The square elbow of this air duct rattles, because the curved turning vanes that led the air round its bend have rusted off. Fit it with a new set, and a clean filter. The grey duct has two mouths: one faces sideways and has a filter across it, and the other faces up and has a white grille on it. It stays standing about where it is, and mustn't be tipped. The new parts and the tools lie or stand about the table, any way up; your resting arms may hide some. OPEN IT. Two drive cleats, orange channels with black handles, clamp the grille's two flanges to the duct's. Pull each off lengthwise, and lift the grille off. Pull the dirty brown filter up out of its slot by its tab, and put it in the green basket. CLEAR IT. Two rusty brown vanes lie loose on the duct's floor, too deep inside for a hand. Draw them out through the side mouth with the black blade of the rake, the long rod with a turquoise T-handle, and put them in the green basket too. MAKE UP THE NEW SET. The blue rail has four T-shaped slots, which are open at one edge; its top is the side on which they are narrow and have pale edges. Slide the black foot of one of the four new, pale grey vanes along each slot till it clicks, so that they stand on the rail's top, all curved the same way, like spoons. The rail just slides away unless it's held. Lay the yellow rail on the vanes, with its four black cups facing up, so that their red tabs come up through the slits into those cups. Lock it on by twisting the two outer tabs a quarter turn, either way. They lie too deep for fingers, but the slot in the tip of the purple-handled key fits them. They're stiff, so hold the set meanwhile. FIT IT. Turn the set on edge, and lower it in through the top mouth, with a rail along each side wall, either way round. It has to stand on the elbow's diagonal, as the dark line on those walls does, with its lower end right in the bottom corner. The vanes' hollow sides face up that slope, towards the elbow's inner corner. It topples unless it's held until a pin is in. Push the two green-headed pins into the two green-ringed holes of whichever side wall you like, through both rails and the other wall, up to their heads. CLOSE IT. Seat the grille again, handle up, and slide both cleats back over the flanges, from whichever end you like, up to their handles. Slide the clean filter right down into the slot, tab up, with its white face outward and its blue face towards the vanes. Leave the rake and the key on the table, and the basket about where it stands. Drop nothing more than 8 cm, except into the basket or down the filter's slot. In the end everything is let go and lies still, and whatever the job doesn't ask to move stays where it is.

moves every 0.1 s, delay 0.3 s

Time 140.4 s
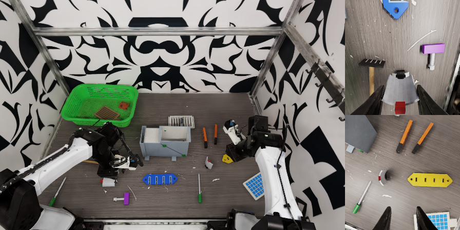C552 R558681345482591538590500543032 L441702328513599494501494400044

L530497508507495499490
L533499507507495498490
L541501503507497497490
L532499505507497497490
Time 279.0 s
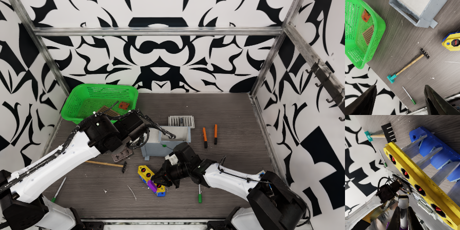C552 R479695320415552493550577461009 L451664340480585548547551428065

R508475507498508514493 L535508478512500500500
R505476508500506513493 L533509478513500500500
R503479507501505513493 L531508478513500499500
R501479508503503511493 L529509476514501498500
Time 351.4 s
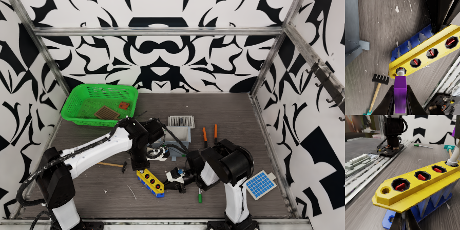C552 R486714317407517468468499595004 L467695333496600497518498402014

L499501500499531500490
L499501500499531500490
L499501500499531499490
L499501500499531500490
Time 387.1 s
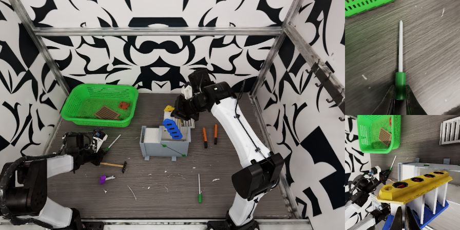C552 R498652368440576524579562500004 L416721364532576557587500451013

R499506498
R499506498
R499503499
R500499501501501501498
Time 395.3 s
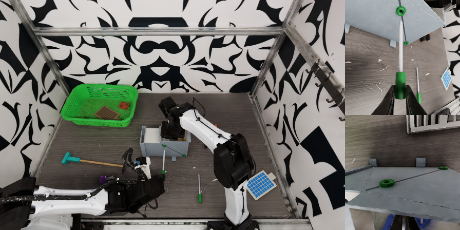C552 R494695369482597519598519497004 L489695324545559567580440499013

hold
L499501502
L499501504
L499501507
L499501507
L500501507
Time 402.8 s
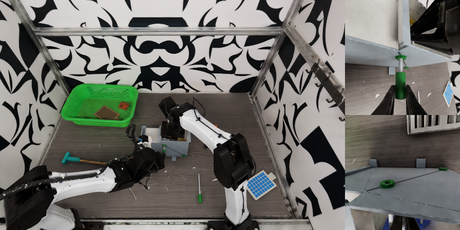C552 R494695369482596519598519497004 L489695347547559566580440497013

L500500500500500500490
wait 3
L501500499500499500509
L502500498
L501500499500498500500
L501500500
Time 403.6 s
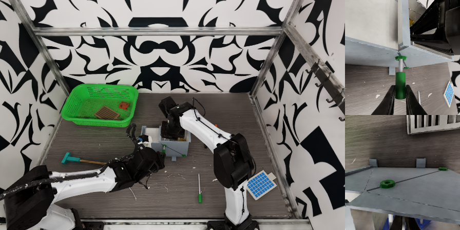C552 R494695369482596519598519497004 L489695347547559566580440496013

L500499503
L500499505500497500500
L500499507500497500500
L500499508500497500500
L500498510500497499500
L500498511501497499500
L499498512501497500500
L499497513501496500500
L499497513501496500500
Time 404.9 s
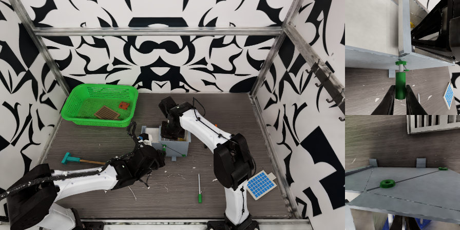C552 R494695369481596519598519497004 L490695349547559566580440497014

L499497513501497500500
L499497512501497500500
L499497511502497500500
L499497511502496500500
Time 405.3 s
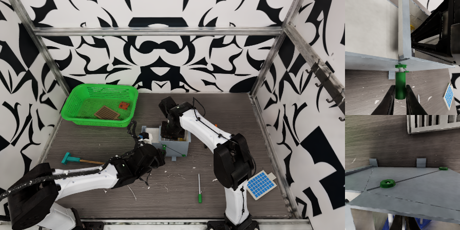C552 R494695369481596519598520497004 L490695351547559566580440497014

L499497511502496500500
L498497511502496500500
L498497511502496500500
L500500500500500500500
hold
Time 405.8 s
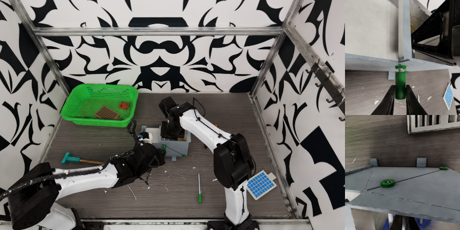C552 R494695369481596519598520497004 L490696351547559566580440497014

hold
hold
R500500499500501500515
R500500499500501500515
R500500500500500500511
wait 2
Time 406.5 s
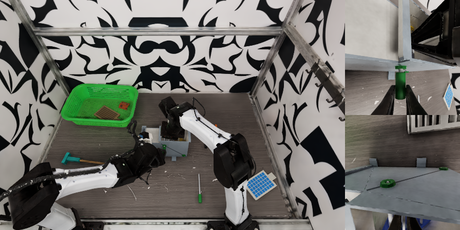C552 R494695369481596519598520497011 L490696351547559566580440497014

hold
R503491499
R506482498500501500500
R507473497
R509468495
R510465493
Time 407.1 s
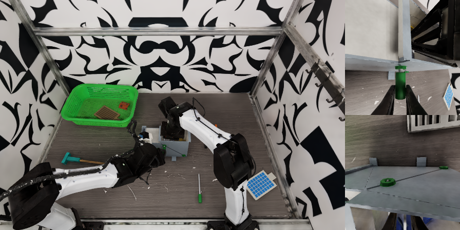C552 R494695369482597518598519497017 L490695351547559566580439497014

R511466492
R511467491
R511469490
R515480477499500497500
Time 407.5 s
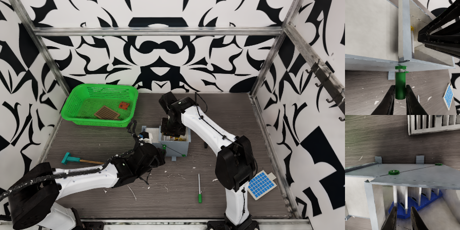C552 R495686368481596519598520497017 L490695351547559566580439497014

R518491465499500495500
R519499465498500494500
R519508465499500493500
R520515468500501493500
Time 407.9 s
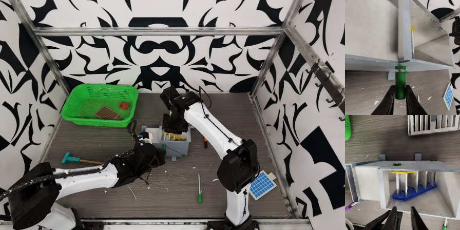C552 R497678365481596520598520497017 L490695351547559566580439497014

R523520468500501492500
R523518471502501493500
R522517475504501494500
R523518476504502494500
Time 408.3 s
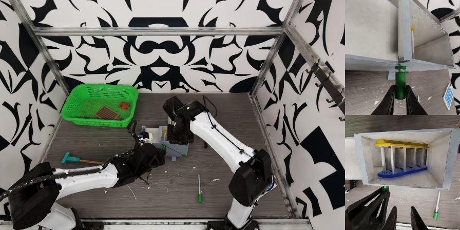C552 R503680351487598516599514498017 L490695351547559566580439497014

R524521477505502494500 L500500499
R524523478505502495500 L501500499
R524524480505501495500 L501500498
R524525482506501495500 L501500498
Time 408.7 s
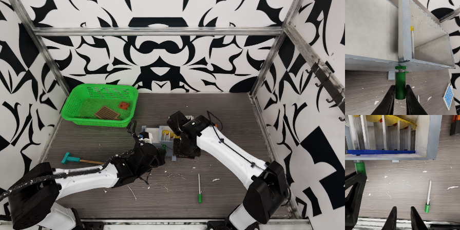C552 R511686339493598516600507498017 L490695351547559566580439497014

R524527484507501495500 L501499498501499501500
R524528484506502495500 L501499498
R523530486507502496500 L501499498
R521529489507502497500
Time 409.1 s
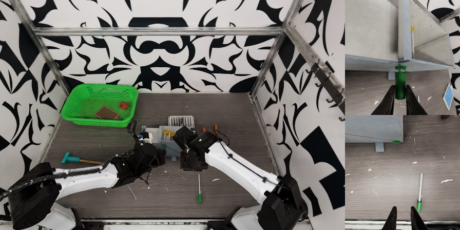C552 R518692331497598518600503499017 L490695351547559566580439497014

R519528491506502497500 L500499499
R512519498506502498500
R508517501505502498500 L499499501500498500500
R507517502504502499500 L499499502
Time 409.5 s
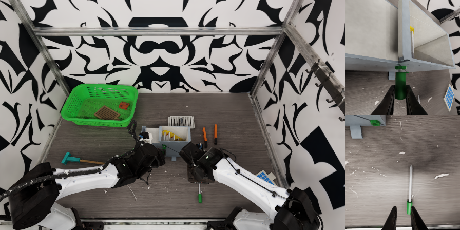C552 R525702324500598521600500498017 L490695351546559567580440497014

R508518501503502499500 L498499503
R508516501503501499500 L499499502
R506510503503501499500 L499498503
R504507503503501499500 L499498504
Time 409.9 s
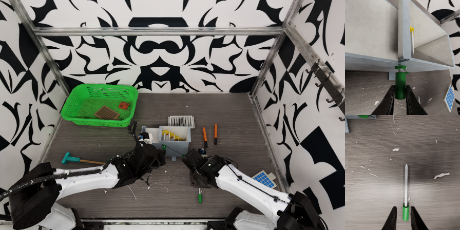C552 R528707322501597524600500498017 L490695351545559567580440498014

R504504503502501498500 L498498505
R505505502502501498500 L498498506
R506505502502501497500 L498498507
R506505502502502497500 L498497507501499499500
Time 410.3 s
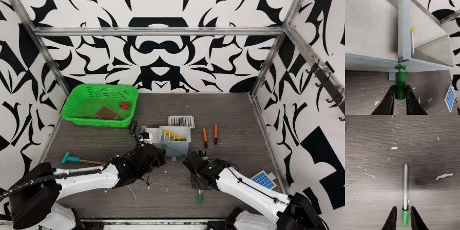C552 R528709322500597525600501498017 L490695351545559567580441498014

R505504502 L498497508
R503502501 L498497508
R502501501 L498497509
L498497509
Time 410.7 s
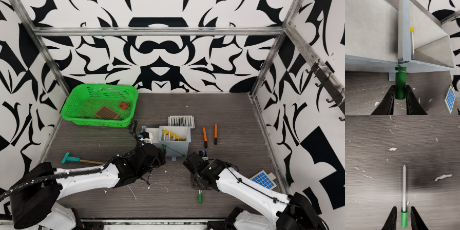C552 R529710322501597526600500497017 L490695351545559567580441498014

L499497506
L500497504
L500497504
L500498503
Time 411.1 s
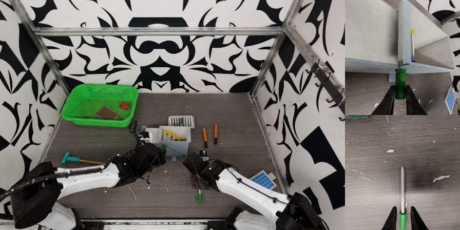C552 R529710323502596527600499496017 L490695352545559568581441499014

L500498503
L500498502
L500498502
L500499502500500499500
L500499501
L500498501
L500498501
L500498501
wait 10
R500500499499499501511 L500499501500500500521
R500500499499499501511 L500499501500501500521
R499500499500499501507 L502499499500501500512
L504500496
L505500495
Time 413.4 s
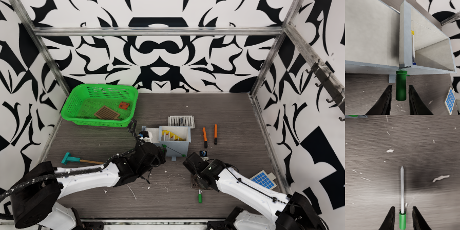C552 R529710323502596527600499496027 L489695353544559568580440500034

L504500496
R499502501 L501495494
R499505502 L499490491
R499508503500500500500 L496487488
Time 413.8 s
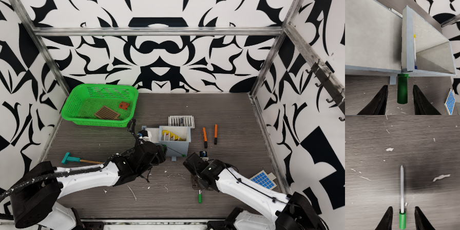C552 R529710322502597526600498496028 L489695354544558568580440500034

R498509504 L494484487
R498510505 L493485488
R498511504 L491488488
R498511505 L484492492498499504500
R498511505 L477494496497497506500
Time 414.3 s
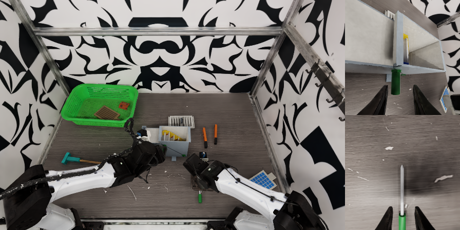C552 R529713322503597526600498497028 L489690351546557568579439498034

R498510505 L465501498494498507500
R498509505 L456507499491499508500
R498508505 L455512498490501507500
R498508505 L455518491488504506500
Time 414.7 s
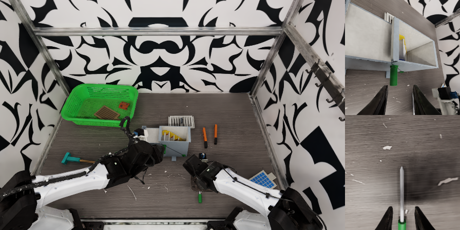C552 R530716323503597525600498497028 L486685349546557568579439498034

R498508504 L455526484485507506500
R498508504 L455528482484507505500
R499508504 L456525481486508503500
R499508504 L458522479487509501500
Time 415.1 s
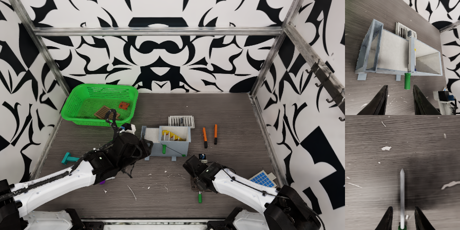C552 R530718323503597526600498497028 L472682352542561567580440504034

R499508504 L460521479489509500500
R498506503 L464519480491508500500
R498503503 L471519481493508500500
R499502503 L476518482494508499500
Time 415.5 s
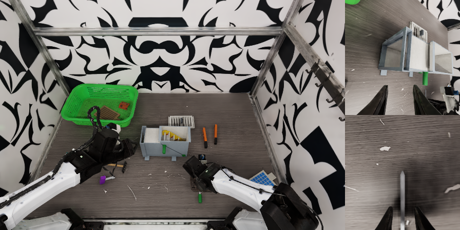C552 R530721324503597526600498497028 L455684351543566561580440509034

R499502502 L481517484495507499500
R499502502 L486516485495507499500
R500502501 L494515486495506500500
L496518488495505500500
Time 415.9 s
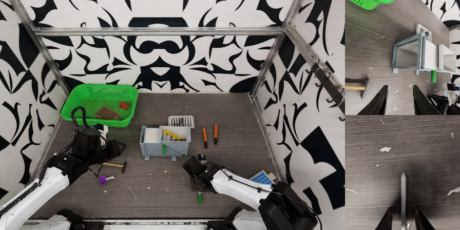C552 R529721324502597526600499497028 L445684350545566560579439508034

L496519489495504501500
L493521491495502501500
L493519493495502501500
L493519493495501500500
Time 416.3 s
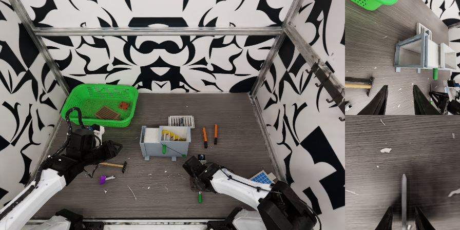C552 R529721324502597526600499497028 L443685349547566559579439506034

L494518494495501500500
L496518493495502500500
L499516493496502500500
L500515493496502500500
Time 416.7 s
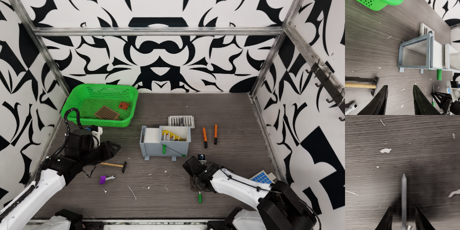C552 R529721324502597526600499497028 L440687350546567559579439507034

L501515492496502500500
L501514493496502500500
L501514493496502500500
L501511494497502500500
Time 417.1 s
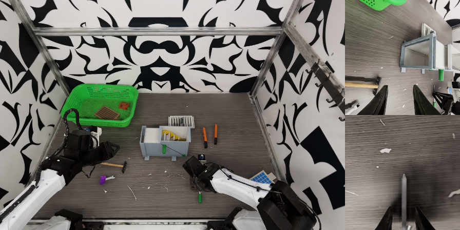C552 R529722324502597526600499497028 L439687350546567558579439508034

L500507496
L500504498
hold
hold
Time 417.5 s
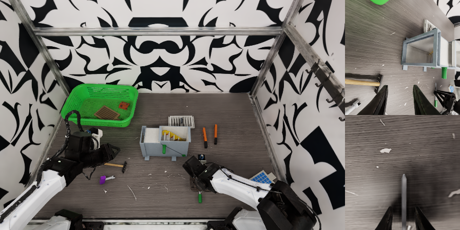C552 R529722324502597526600499497028 L440690348546569556579440508034

hold
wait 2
R500500500499499500472
R500500500499499500472
R500500500499500500490
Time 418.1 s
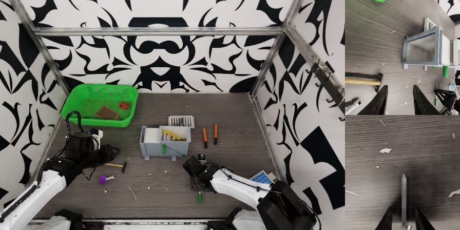C552 R529722324502597526600499497028 L440691348547569555579440508034

hold
hold
hold
hold
